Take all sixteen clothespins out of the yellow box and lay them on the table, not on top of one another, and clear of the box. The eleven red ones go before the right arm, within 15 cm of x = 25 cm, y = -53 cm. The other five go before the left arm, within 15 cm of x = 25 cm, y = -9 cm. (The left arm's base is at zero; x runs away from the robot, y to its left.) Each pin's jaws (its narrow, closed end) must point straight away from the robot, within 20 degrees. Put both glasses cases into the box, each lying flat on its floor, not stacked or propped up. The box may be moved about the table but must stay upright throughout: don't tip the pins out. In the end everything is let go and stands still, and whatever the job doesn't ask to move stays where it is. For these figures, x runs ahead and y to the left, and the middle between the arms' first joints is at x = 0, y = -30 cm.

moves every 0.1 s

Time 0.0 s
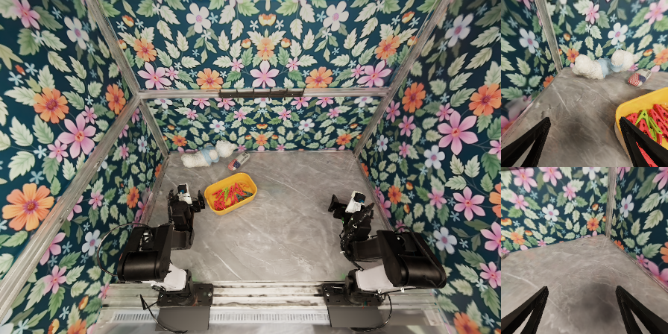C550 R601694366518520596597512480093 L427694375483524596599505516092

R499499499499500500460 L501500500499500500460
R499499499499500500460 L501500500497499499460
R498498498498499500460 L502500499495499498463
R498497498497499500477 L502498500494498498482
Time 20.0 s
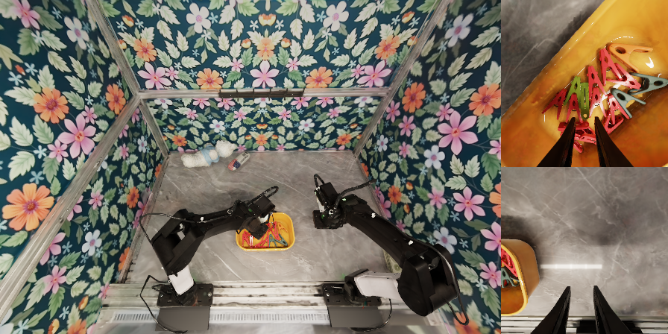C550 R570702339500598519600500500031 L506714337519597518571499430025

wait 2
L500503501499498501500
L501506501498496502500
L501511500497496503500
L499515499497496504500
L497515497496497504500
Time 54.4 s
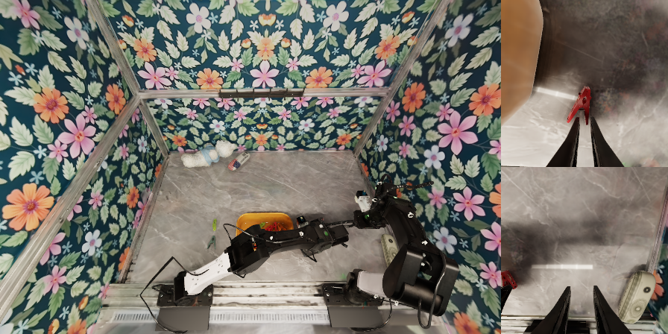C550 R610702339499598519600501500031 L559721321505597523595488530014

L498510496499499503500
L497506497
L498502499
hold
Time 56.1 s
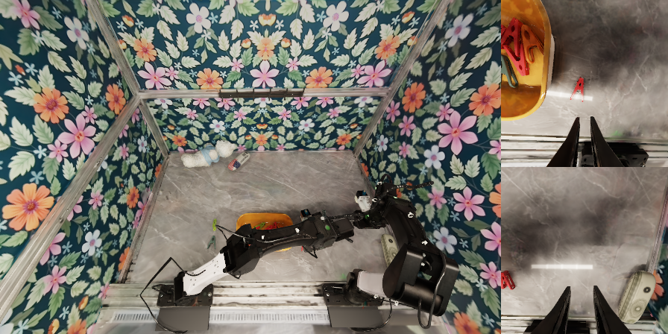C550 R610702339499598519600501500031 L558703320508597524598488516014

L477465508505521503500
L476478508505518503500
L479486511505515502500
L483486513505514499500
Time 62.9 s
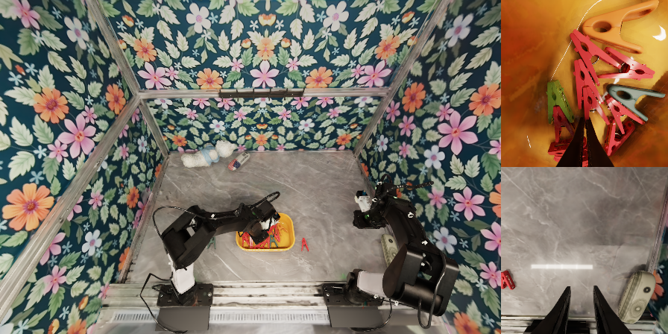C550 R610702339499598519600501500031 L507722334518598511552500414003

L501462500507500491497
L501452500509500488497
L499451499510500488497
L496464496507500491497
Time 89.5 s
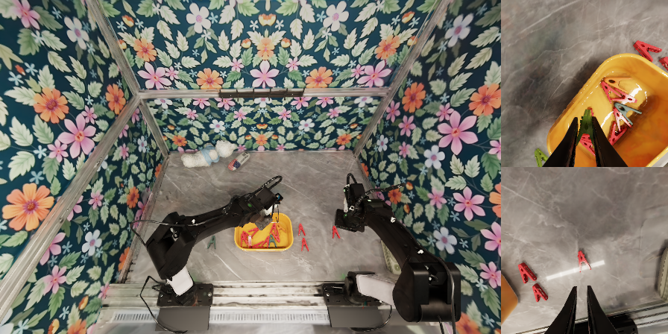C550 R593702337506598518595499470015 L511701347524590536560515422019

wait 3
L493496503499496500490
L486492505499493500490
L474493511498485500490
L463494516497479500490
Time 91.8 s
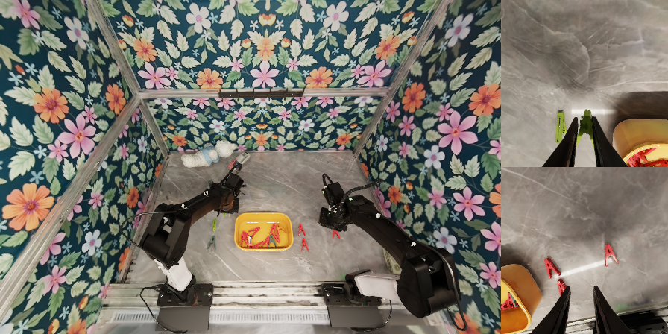C550 R576702338503598518594504466032 L471711361492596528599509495019

R472500501501512500500 L492539506493489503490
R477500501501510500500 L494534506494492504490
R474500502501511500500 L495527505494495504490
R470500502501512501500 L497517507497497503490
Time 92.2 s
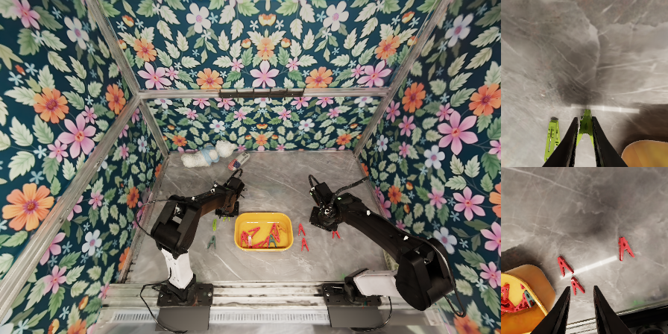C550 R567702339502598518591505460032 L469721361487597520599513501019

R473500502501509500500 L499511508498498502490
R471500502501510500500 L498508507
R469500502502512500500 L498505506
R469500502502511500500 L498503506
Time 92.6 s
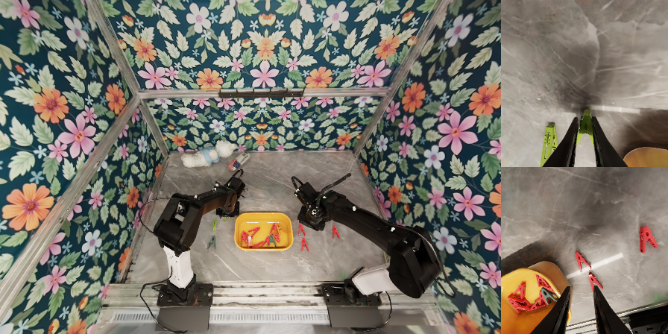C550 R557702340502598518589507455032 L470722361487597520599513501019

R467501501502511501500 L498503506500498501514
R467500503502512501500 L498503506500498501509
R464500503502512500500 L497503505500498501505
R462500503502512500500 L498502502
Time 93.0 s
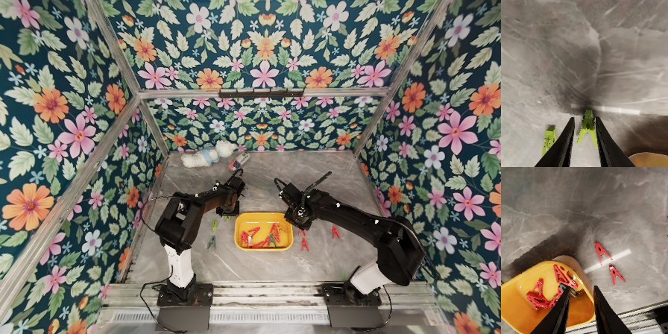C550 R542702341500598519585510448032 L469723363486597520599514503027

R462501502502513500500
R470502500501512500500
R470502500501512499500 L500493500502500499500
R469502500501512499500 L500486500504501498500
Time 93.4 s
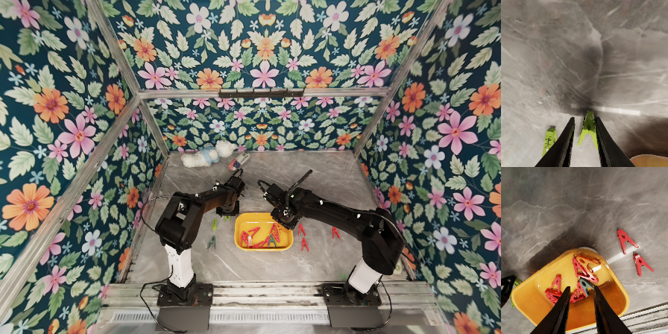C550 R531702342499598520581513442032 L469723363486597520599514503027

R475502499501510498500 L500485500504501498500
R476503498501509498500 L497471498505501497500
R476503498501510497500 L493461494505501496500
R481503498501508497500 L492465492504501497500
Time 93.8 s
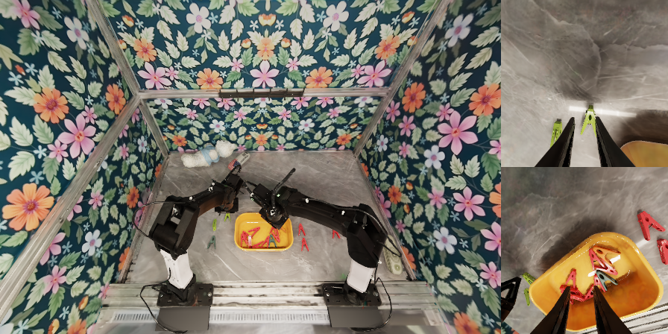C550 R518702343497598521575516436032 L468715364488596526599511505027

R479504498501508497500 L482473483501501496500
R480504497501508497500 L474484473497502496500
R484503498501507497500 L476492472495503497500
R484505497501507496500 L476491471495504496500
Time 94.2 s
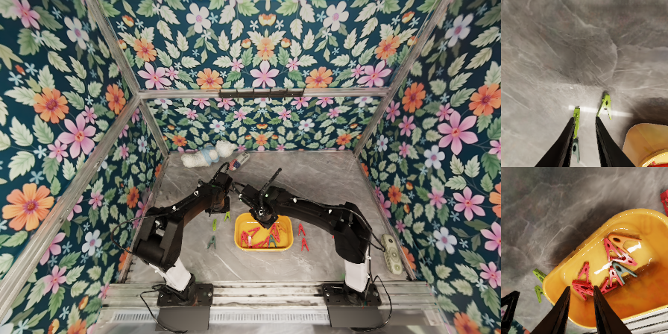C550 R509702344496598522572518433032 L461709360490596526599508508027

R485507497500507496500 L478490472496505495500
R487507498501506496500 L481492472496505495500
R493515496499505493500 L481491474496505496500
R500520495498504491500 L486494475496506496500
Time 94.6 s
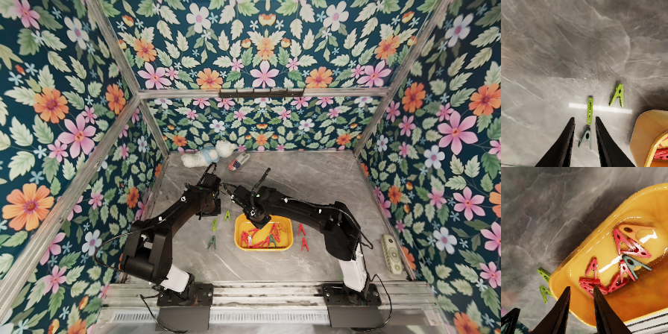C550 R503703345497598522569518429032 L453705355493597525600505508027

R502523496498503491500 L486496476496506496500
R505522495498502491500 L488497477496505496500
R505518494499502492500 L492498480496505496500
R504511495500501493500 L497500484497505496500
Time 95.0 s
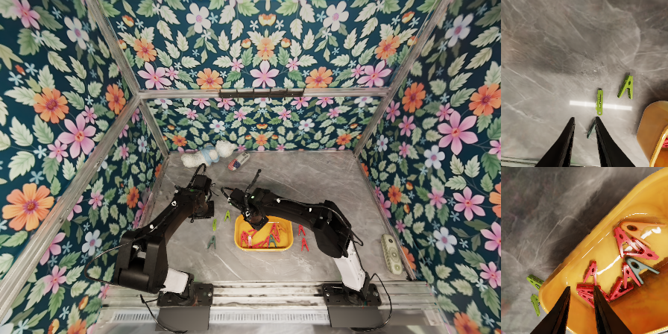C550 R502709345502598519568513428032 L448703351495597523600504508027

R504511495500501494500 L499500485497505497500
R505511496500501494500 L499500485498505497500
R506513496499501493500 L498499486498505497500
R506515496499501493500 L497499486498504497500
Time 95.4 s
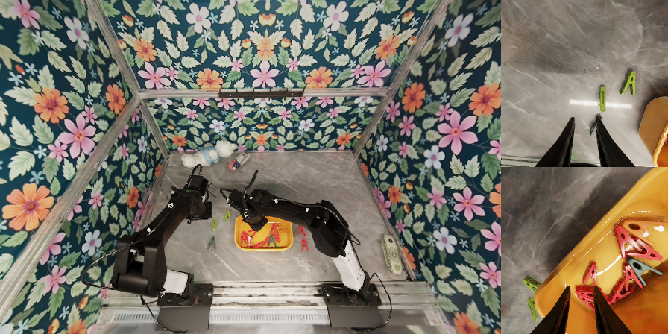C550 R502711344504598518568511427032 L445702349496598522600502507027

R506515496499501493500 L497499486498504497500
R507512495500501493500 L499500487498504497500
R507508495500500494500 L501500488499504497500
R506506496501500495500 L503501490499504497500
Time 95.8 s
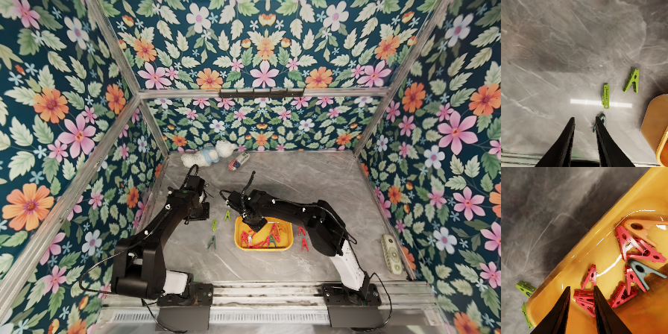C550 R502714344506598517568509427032 L444702348496598521600502506027

R506505496501500495500 L504502491499504497500
R506505496501500495500 L504502492499503497500
R506505496501500495500 L504502492499503498500
R506505496500500495500 L503501494499503498500
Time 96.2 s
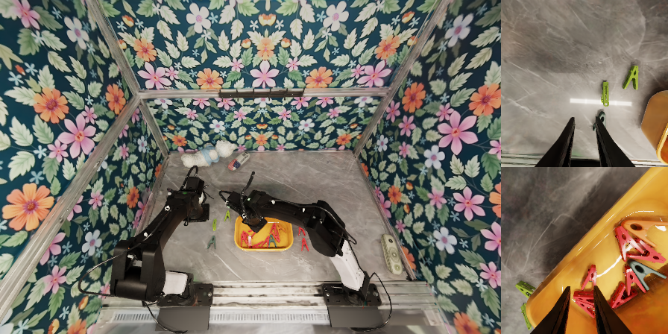C550 R502714344507598518568509427032 L444702346498598520600501505027

R506505496499501496500 L502500497
R505504498499501497500 L502500498
R503501499
hold
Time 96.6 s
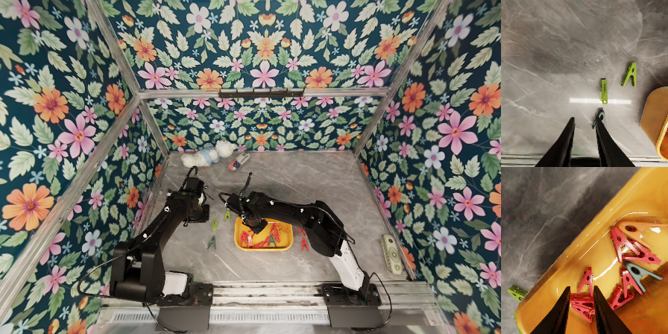C550 R504715343510598517568506427032 L445702345500598520600500503027

hold
hold
hold
R501504499499505500500
R502508498499510499500
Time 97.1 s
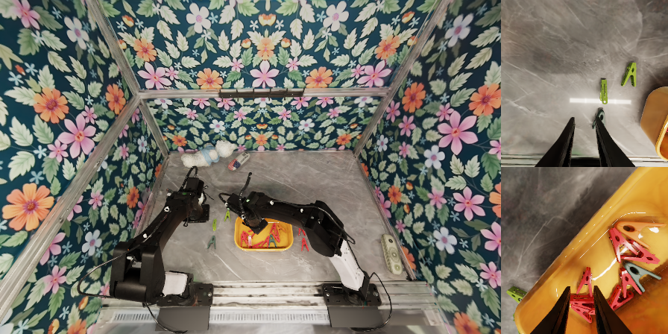C550 R504715343511598517566505425032 L445702345500598520600500503027

R503517497498513498500
R503523497497513497500
R502522498497509497500
R500518499497506497500
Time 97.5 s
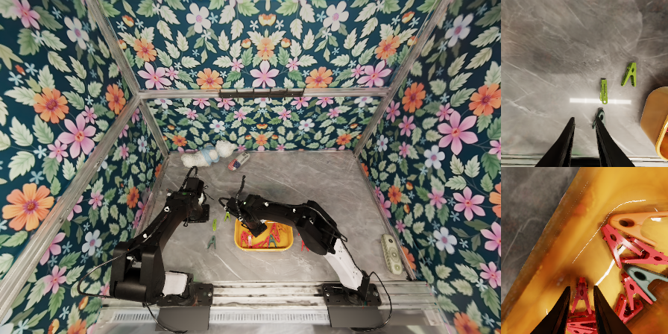C550 R505723342517598513558500419032 L445702345500598520600500503027

R499508500498503499500
R499502500
hold
hold
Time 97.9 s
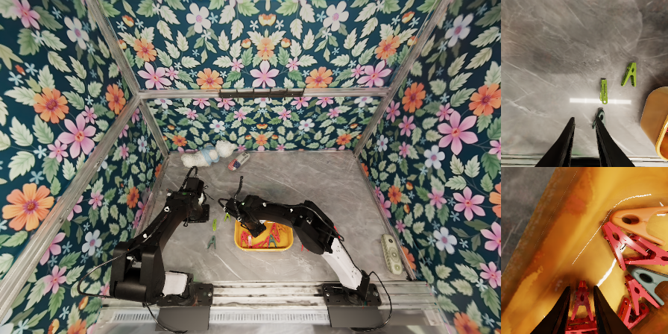C550 R505724342518598512557500418032 L445702345500598520600500503027

R500500499499501501477
R500500499499501501477
R500500499499501500489
R500500499499501500491
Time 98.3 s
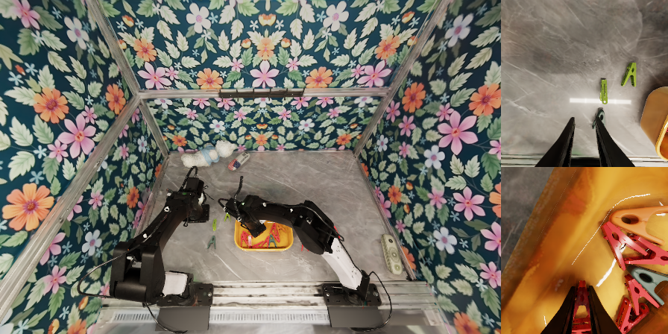C550 R505724342518598512557500418019 L445702345500598520600500503027

R500494500500501502491
R500488500500500503491
R499473500502500506490
R499458500505500509490
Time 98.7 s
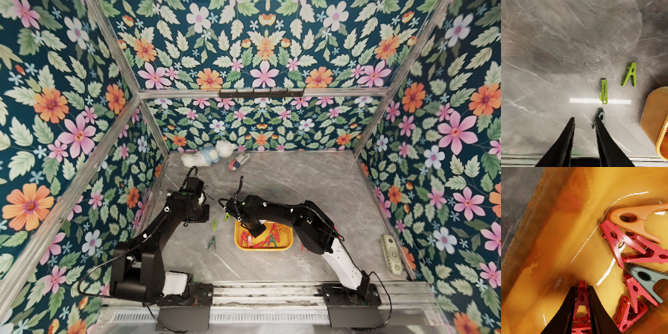C550 R505723342517598512556500417019 L445702345500598520600500503027

R499444501507500512490
R498437503508500513490
R498449502507500511490
R501464501505500508490
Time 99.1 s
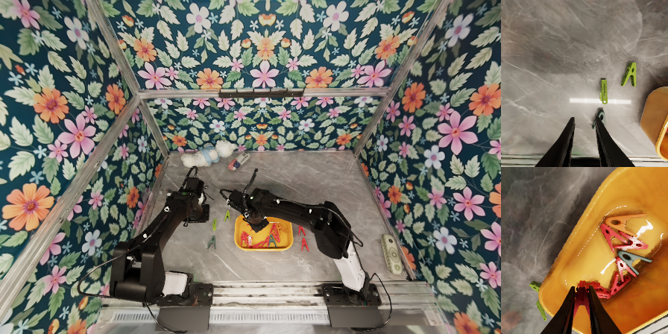C550 R504707343505598519555513418019 L445702345500598520600500503027

R502481499503500504490
R503489499
R502491500
R501491500
R501491500
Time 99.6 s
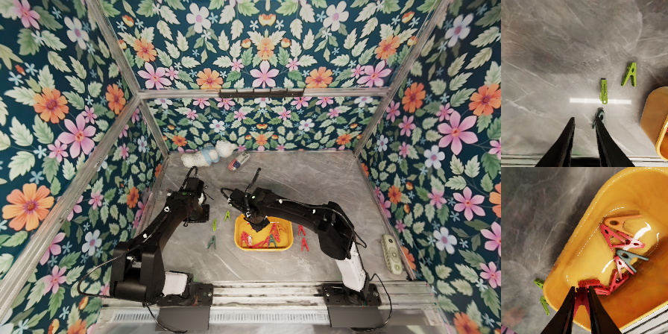C550 R504705342505598520555514418019 L445702345500598520600500503027

R501491500
R500491501
R499492501
R499496501
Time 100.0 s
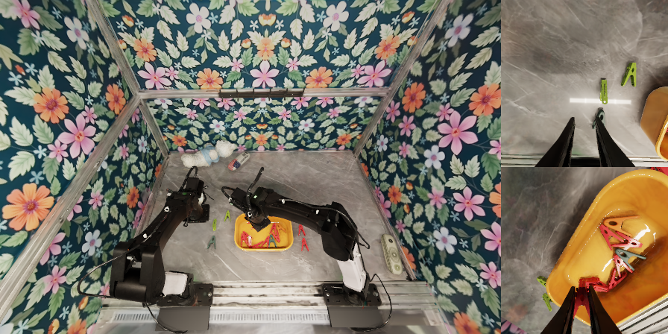C550 R505703342503598520555515418019 L445702345500598520600500503027

hold
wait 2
R503494500500498500490
R507488500500497499490
R516485498500495498490
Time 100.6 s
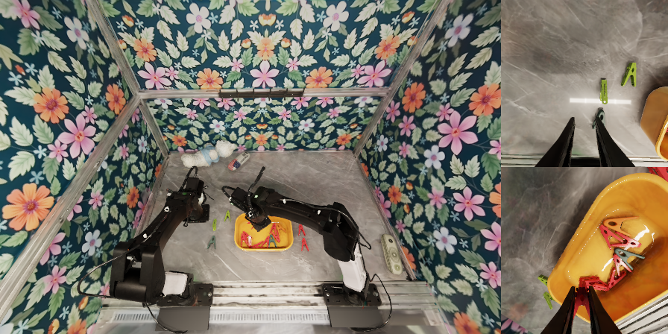C550 R505701342502598521555516418019 L445702345500598520600500503027

R524484497500493497490
R531491495500490495490
R534497496501490494490
R535503497501489494490
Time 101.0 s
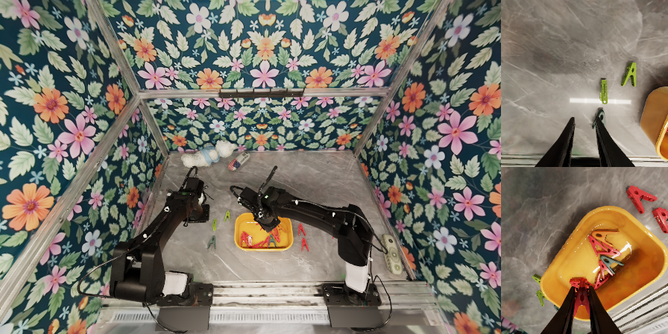C550 R514698339504598521562514423019 L445702345500598520600500503027

R533504499502488495490
R532503501503487495490
R531501503504486496490
R532501503504486496490
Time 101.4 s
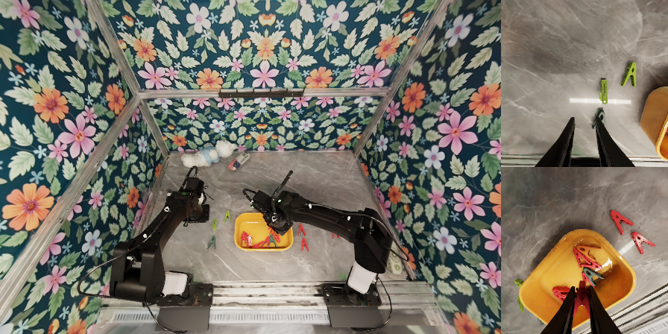C550 R526700337507597522571510430019 L445702345500598520600500503027

R533502502504486496490
R534503502504485495490
R534503502504485495490
R535503502504484495490
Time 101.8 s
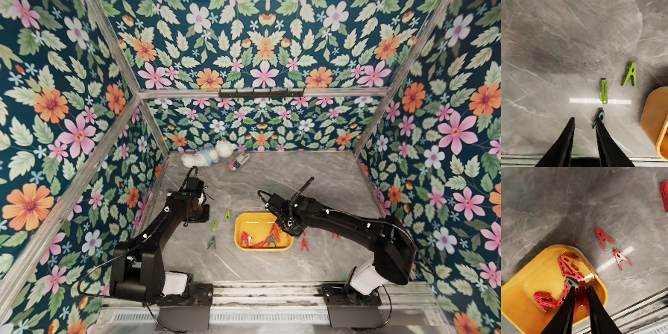C550 R539701335508597524579509439019 L445702345500598520600500503027

R536503502505484495490
R536503501505483495490
R536504502505483495490
R535506502505483495490
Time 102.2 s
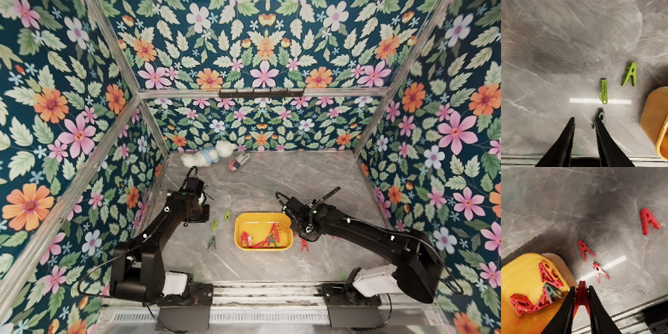C550 R552702332508596528587507450019 L445702345500598520600500503027

R534508502505483494490
R533509502505483494490
R533510503506483495490
R534509503506482495490
